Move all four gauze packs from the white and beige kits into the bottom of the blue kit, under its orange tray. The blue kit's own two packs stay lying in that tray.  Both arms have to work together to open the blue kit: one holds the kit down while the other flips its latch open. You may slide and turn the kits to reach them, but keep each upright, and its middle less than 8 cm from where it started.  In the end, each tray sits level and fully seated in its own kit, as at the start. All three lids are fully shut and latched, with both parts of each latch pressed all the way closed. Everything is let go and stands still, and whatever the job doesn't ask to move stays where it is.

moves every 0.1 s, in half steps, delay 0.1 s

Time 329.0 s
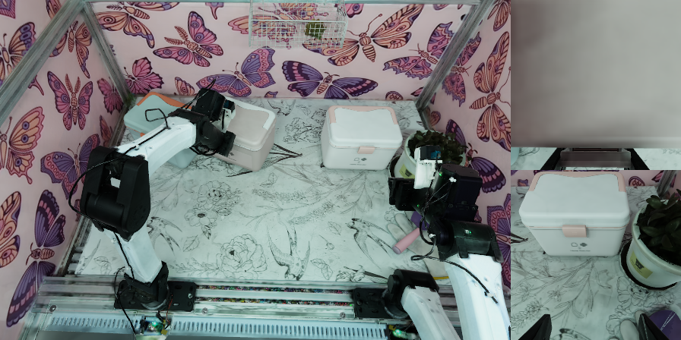C556 R594660347504557582600500495070 L478681394520588542591500459042

L493496482467500516490
L498488492477500511490
L502484504488500507490
L507482516500500502490
L509486522512500495490
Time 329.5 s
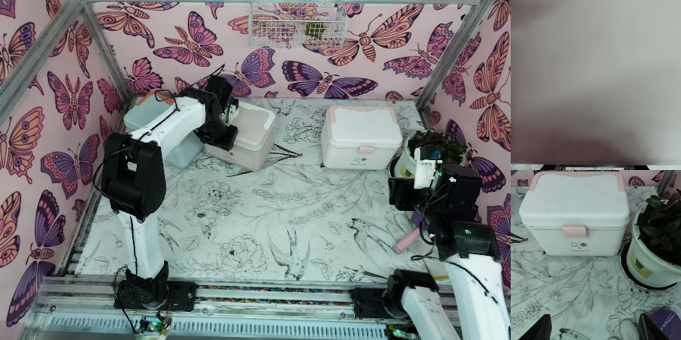C556 R594660347504557582600500495070 L478681394512596527591500458042

L511492525518500493490
L513494527525500489490
L513496529531500486490
L511496523533500486490
L509496524535500484490
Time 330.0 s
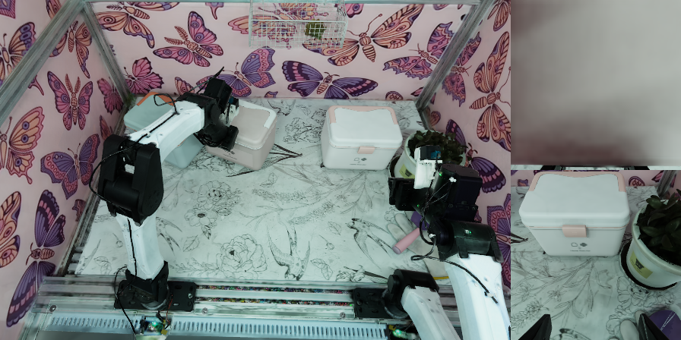C556 R594660347504557582600500495070 L479681396516593534591500459042

L509496522535500484490
L507494522535500484490
L509490522537500484490
L509486524539500482490
L509486520539500482490
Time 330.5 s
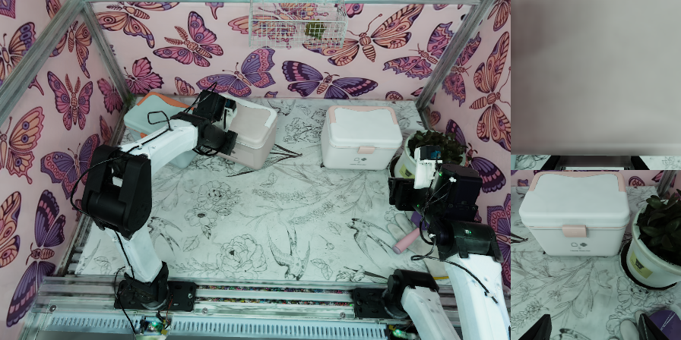C556 R594660347504557582600500495070 L480681398524583551591500459042

L507488516537500484490
L502500504529500487490
L498510496523500489490
L498510498516500493490
L500508502510502496490
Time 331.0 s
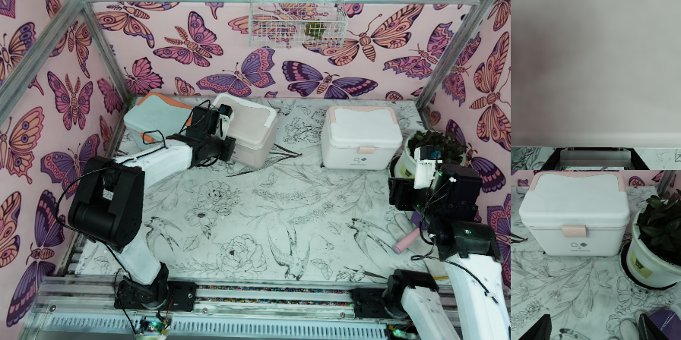C556 R594660347504557582600500495070 L480681397529571564591500459042

L500508502
L500508502
L500508502
L500508502
L500508502
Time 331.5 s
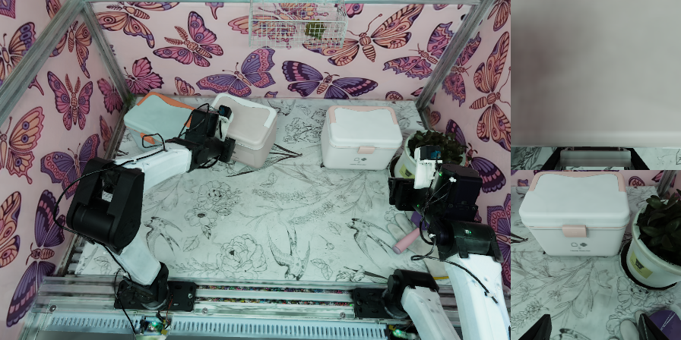C556 R594660347504557582600500495070 L480681397530570566591500459042

L500508502
L500508500
L498508500500500500514
L498508498500500500514
L498508498500500500513
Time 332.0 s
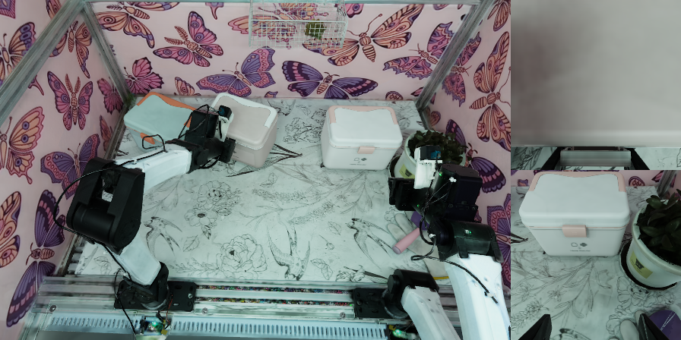C556 R594660347504557582600500495070 L480682397530568566591500459048

hold
L498496502
L500494502
L502474508520500491500
L505452516537500484500
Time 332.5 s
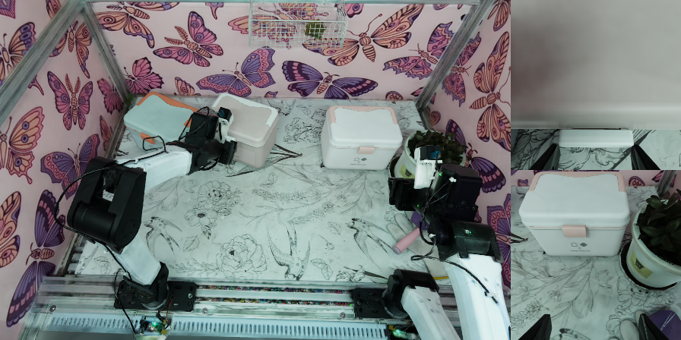C556 R594660347504557582600500495070 L480683397530568567591500459055

L502450508545500480500
L500436504551500477500
L500432500551500477500
L498434496547500478500
L498454492535500482500
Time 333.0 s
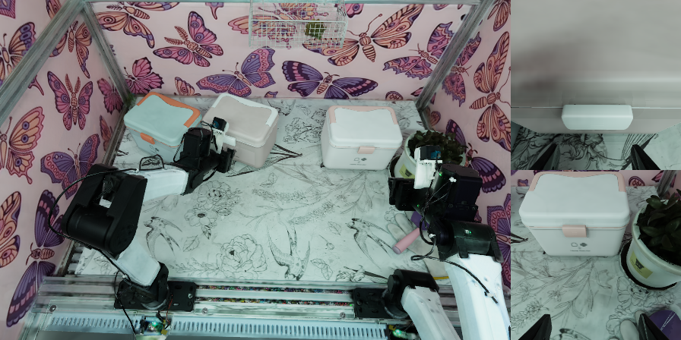C556 R594660347504557582600500495070 L478684394535553577591500459055

L495472486527500487500
L498472494519500489500
L500468500516500491500
L504462508514500491500
L504468506510500494500
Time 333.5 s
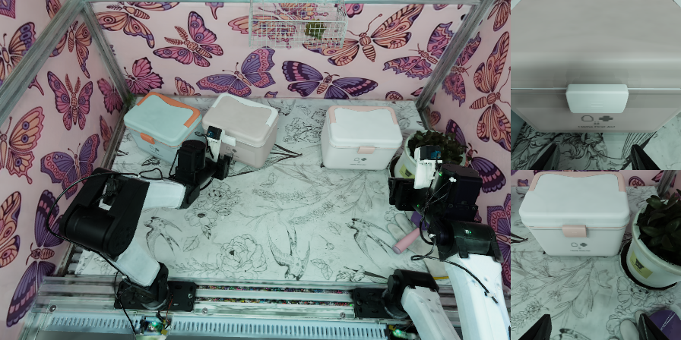C556 R594660347504557582600500495070 L477684392537544582591500459055

L502474502508500496500
L502478502506500496471
L502478502506500496471
L502482500504500496484
L502490500
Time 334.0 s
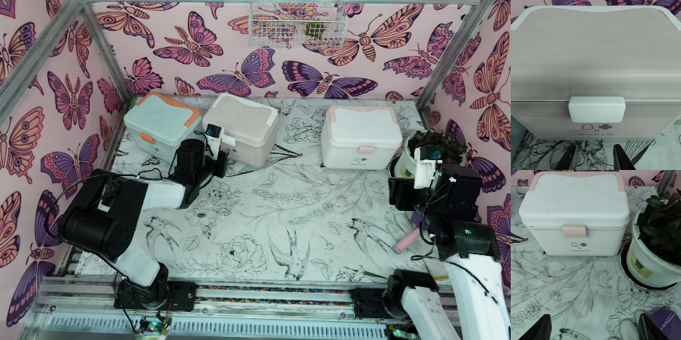C556 R594660347504557582600500495070 L477681392538540583591500459027

hold
hold
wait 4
L507504516
L516506531502500500500
L518504537
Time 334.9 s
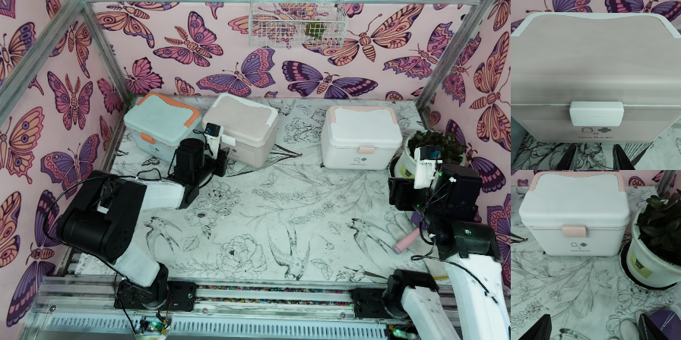C556 R594660347504557582600500495070 L478680393538539584591499459027

L518502535
L511500525
L511504521
L509510518
L507512514
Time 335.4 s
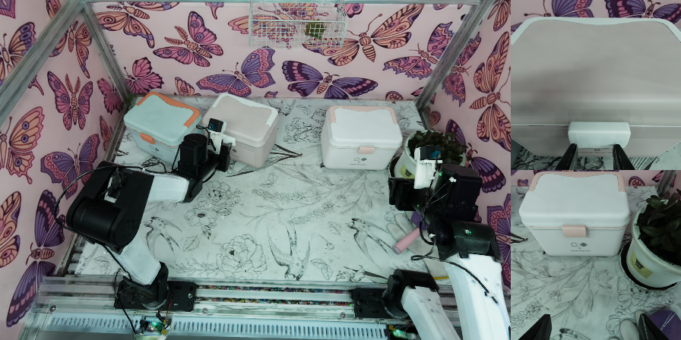C556 R594660347504557582600500495070 L479680397538538584591499459027

L507506512
L507504512
L507502512
L507502512
L506502510
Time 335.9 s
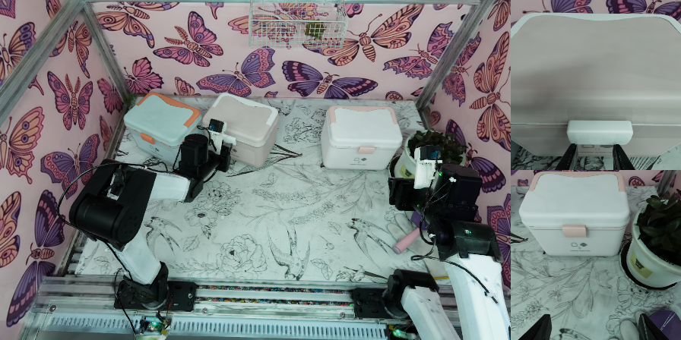C556 R594660347504557582600500495070 L479682398538539584591499459027

L504500506
hold
hold
hold
L491502474486500507500
L479506447473498511500
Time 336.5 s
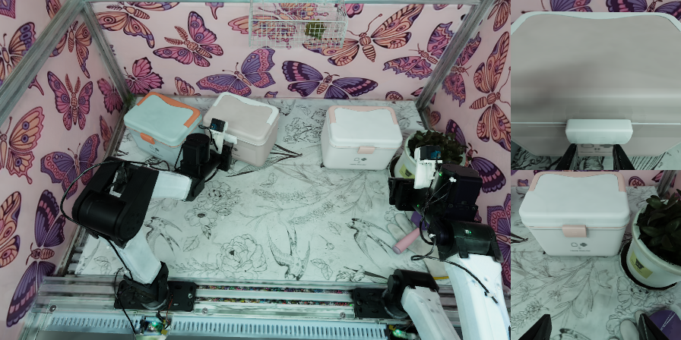C556 R594660347504557582600500495070 L480682399538539584591499459026

L468486427469498514500
L460466418473496511500
L452466412475494511511
L445476409473492511511
L441484405471490511515
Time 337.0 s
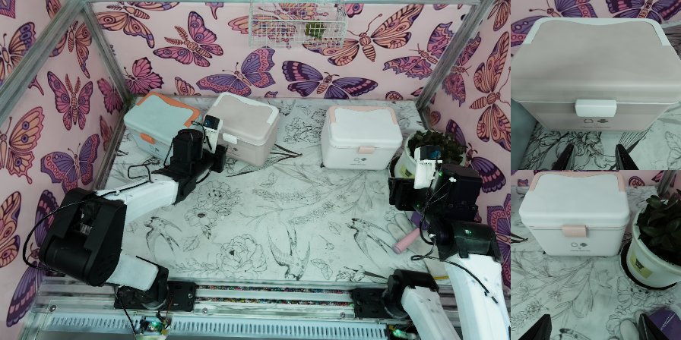C556 R594660347504557582600500495070 L476672388536546581592500460033

L441488403471490511509
L439486405471490511513
L437482407473490511509
L438474411476490509513
L440470413478490507509
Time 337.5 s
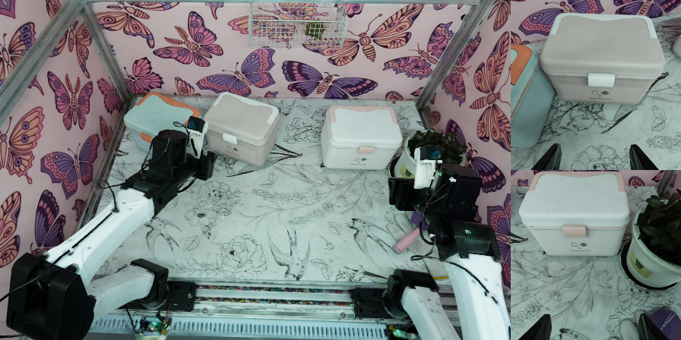C556 R594660347504557582600500495070 L468661374531553579593500464055

L446470423482490507513
L453472430486490505509
L461484446488492505505
L468492458488492505500
L475506471488494505500
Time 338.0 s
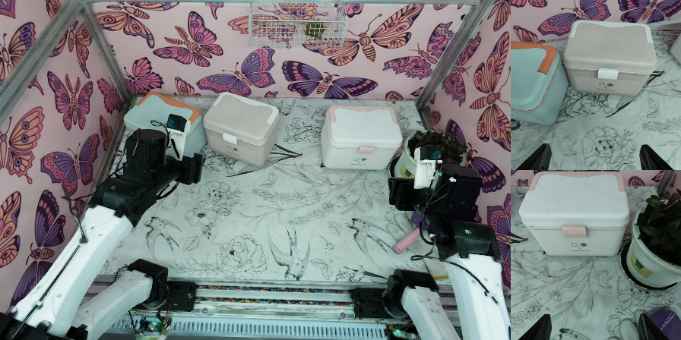C556 R594660347504557582600500495070 L461649364527554580595500468069

L481512477490496502500
L483516481492496502500
L487514483494496502500
L489512485494498502500
L489514485494498502500
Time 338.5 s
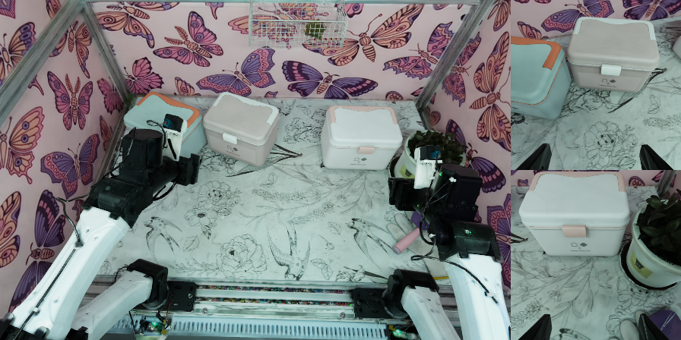C556 R594660347504557582600500495070 L459648362526556579595500469069

L491512486
L494510492
L496510496
L498510498
L500508500
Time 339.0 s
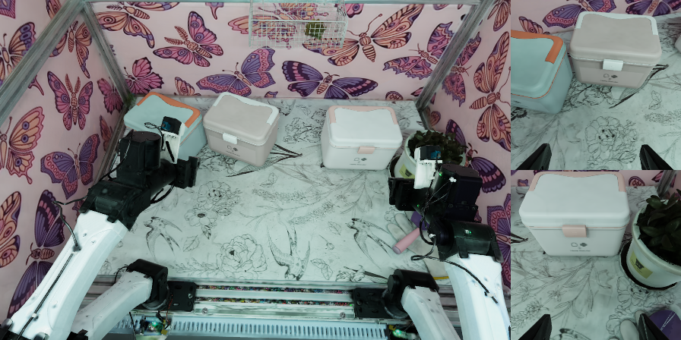C556 R594660347504557582600500495070 L458649360525557578595500470069

L500506500
L500506500
hold
hold
hold
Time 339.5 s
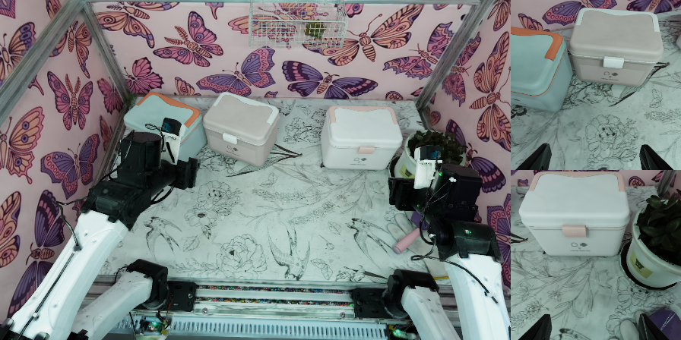C556 R594660347504557582600500495070 L458650360524558578595500470069

hold
hold
hold
hold
hold
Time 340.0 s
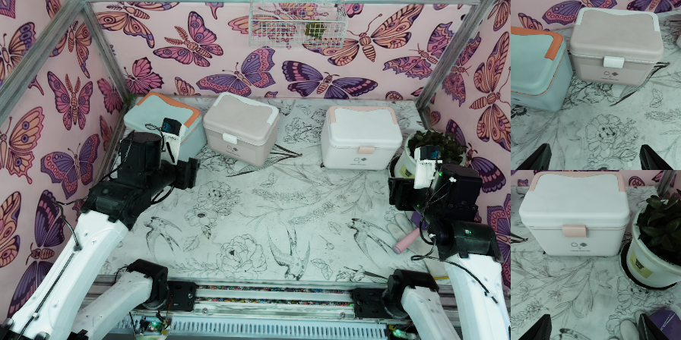C556 R594660347504557582600500495070 L458650360524558578595500470069

hold
hold
hold
hold
hold
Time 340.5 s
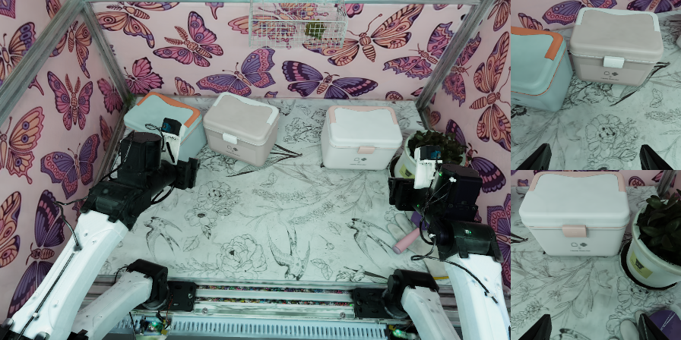C556 R594660347504557582600500495070 L458650360524558578595500470069

hold
hold
hold
hold
hold
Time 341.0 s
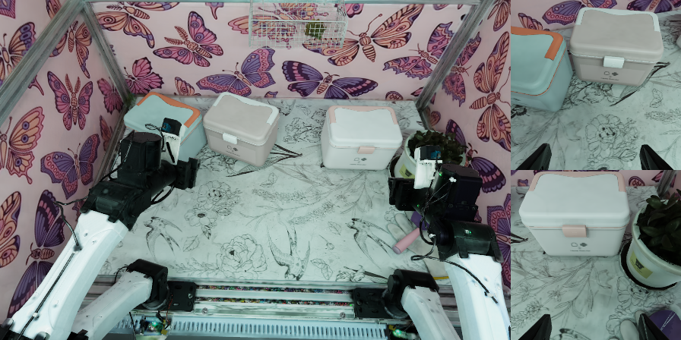C556 R594660347504557582600500495070 L458650360524558578595500470069

done
